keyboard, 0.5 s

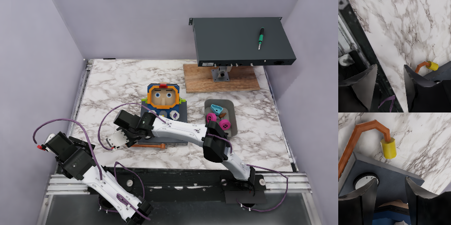R -160 844 385, -44 86 24, -54 -47 70, 45. L -338 774 251, -43 78 45, 38 -29 88, 44. Camera 956, 0 87 49, 100 -1 0

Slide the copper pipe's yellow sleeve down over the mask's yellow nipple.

R> a16 f25 w5 q1 l2 L> a12 f5 s11 k2 q4 j1 x1
